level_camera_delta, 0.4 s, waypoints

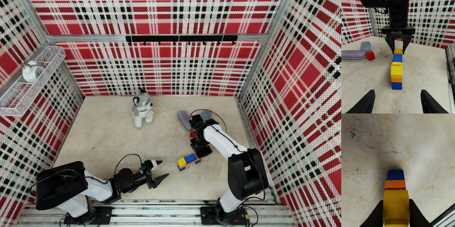R 140 802 383, -1 100 0, 42 0 -91, 31. L -41 767 292, 88 13 45, 45 0 -89, 66. Camera 887, 0 78 63, 100 1 0

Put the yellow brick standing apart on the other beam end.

R496505509500500500469 L500500500500500500499
